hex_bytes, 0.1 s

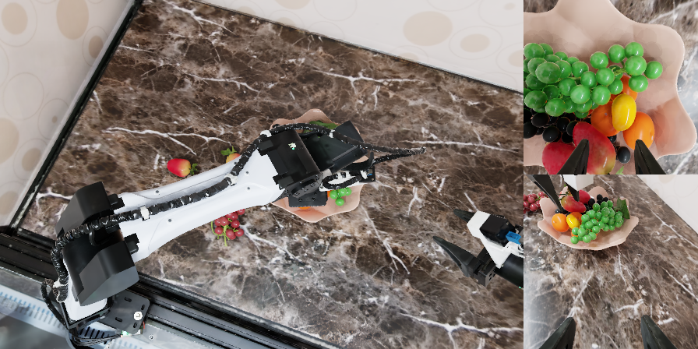R 338 597 77, -58 53 61, 65 -14 74, 58. L 100 641 174, 25 95 17, 4 16 -99, 38. Camera 748, 0 96 28, 100 0 0

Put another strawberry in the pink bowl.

80080080080080080063A7577D37C57E97E783396B
